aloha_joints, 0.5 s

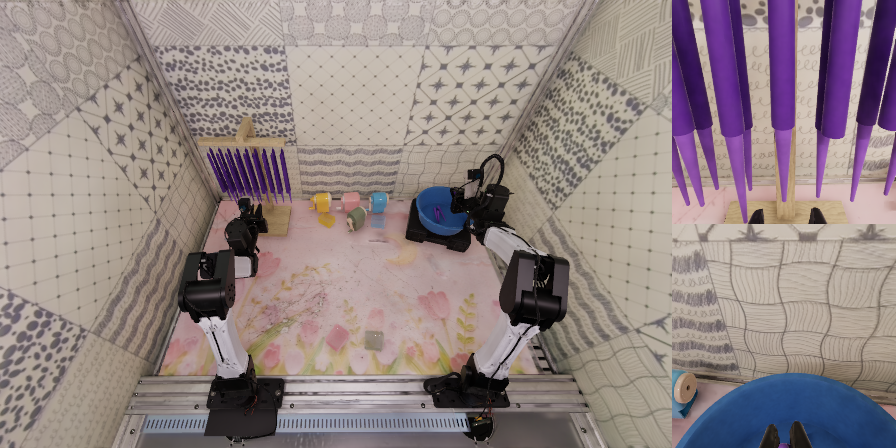R joints -11 108 76 16 -22 -5, 565 -352 226, 95 19 -25, 20 -98 -2, 8. L joints 5 113 52 62 7 1, 534 337 178, 100 -2 1, -2 -100 -1, 22. Camera -119 61 881, 63 0 -77, 0 -100 0
[0.085, 1.973, 0.912, 1.074, 0.115, 0.026, 0.24, -0.198, 1.882, 1.330, 0.286, -0.391, -0.087, 0.09]

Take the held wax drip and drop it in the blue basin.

[0.093, 2.002, 0.913, 1.063, 0.131, 0.019, 0.24, -0.205, 1.878, 1.336, 0.262, -0.375, -0.102, 0.00]
